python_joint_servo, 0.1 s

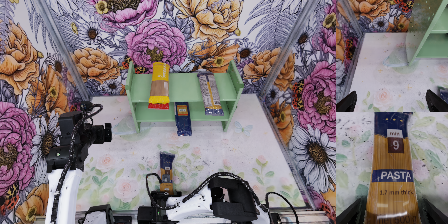R joints 88 123 74 -42 45 90, 130 62 14, 71 -2 -70, -2 -100 0, 82. L joints 8 54 65 -46 6 4, 288 325 306, 82 1 -57, 0 -100 -1, 94. Camera -138 57 894, 64 -1 -77, -2 -100 0
right.servo_j([1.542, 2.143, 1.299, -0.732, 0.787, 1.573])
right.gripper.move(0.082)
left.servo_j([0.134, 0.936, 1.131, -0.811, 0.099, 0.077])
left.gripper.move(0.094)

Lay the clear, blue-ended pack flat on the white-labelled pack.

right.servo_j([1.542, 2.143, 1.299, -0.730, 0.787, 1.571])
